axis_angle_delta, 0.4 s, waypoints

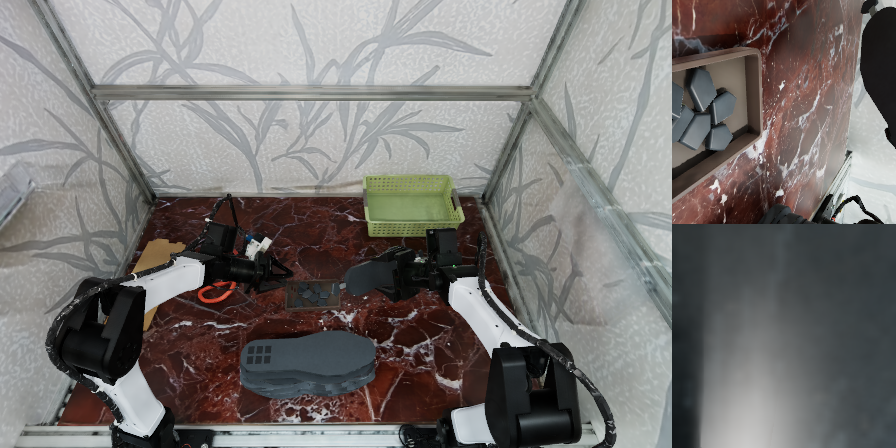R 338 -162 156, 41 71 -57, -71 -15 -69, 65. L 349 68 116, 10 -87 -48, 5 -48 88, 42. Camera -124 -59 888, 64 0 -76, 0 -100 0

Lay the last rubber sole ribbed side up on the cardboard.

right position: 2.7 5.7 1.7; rotation: 0.44 -0.70 0.57 26.4; gripper: 2.4
left position: 0.5 -1.8 2.2; rotation: -0.98 -0.04 -0.21 23.2; gripper: 7.0
